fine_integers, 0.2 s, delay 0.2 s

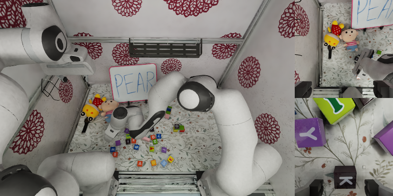R 303 265 32, 14 26 -96, -88 47 0, 52. L 331 374 466, 0 0 -100, 1 -100 0, 78. Camera -125 62 888, 64 -1 -77, 0 -100 0
30259,26486,3161,-14825,24642,2209,5173,33054,37375,46614,31406,218,-54,7800

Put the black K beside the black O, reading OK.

30170,26699,2593,-14813,24681,2212,5347,33043,37373,46612,31408,209,-58,7800
